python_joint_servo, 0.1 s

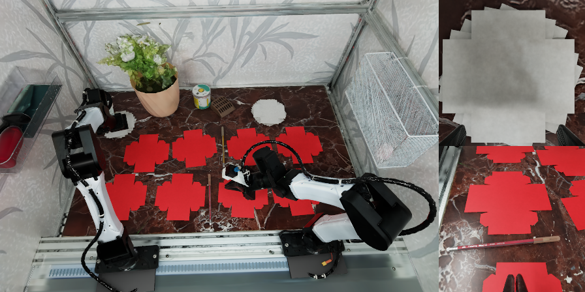R joints 35 75 25 7 -36 -28, 195 -44 93, 14 82 -55, 99 -17 0, 2. L joints 12 131 102 -34 0 1, 531 410 43, 42 8 -90, 18 -98 0, 77. Camera -154 3 903, 54 -3 -84, -8 -100 -2
right.servo_j([0.610, 1.307, 0.442, 0.126, -0.628, -0.491])
right.gripper.move(0.002)
left.servo_j([0.205, 2.283, 1.772, -0.594, 0.007, 0.013])
left.gripper.move(0.077)

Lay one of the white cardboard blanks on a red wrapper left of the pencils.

right.servo_j([0.612, 1.307, 0.460, 0.108, -0.658, -0.506])
right.gripper.move(0.001)
left.servo_j([0.213, 2.299, 1.788, -0.611, 0.012, 0.024])
left.gripper.move(0.076)
